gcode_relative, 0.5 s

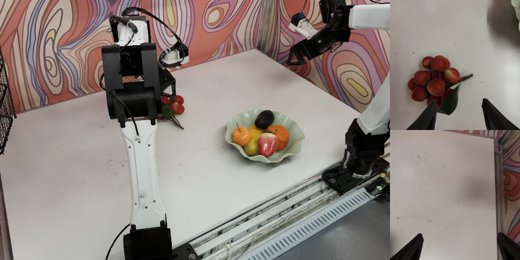R 367 -399 166, 65 0 -76, 13 -99 11, 94. L 429 61 148, 11 -51 -85, -99 -7 -8, 56. Camera -301 385 659, 66 -38 -64, -50 -87 1

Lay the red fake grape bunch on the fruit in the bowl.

T1 G91 G1 X0.0 Y0.0 Z0.0 A0.0 B0.0 C0.0 S94.8
T2 G91 G1 X23.3 Y7.1 Z-15.9 A-0.9 B-0.7 C2.0 S54.6
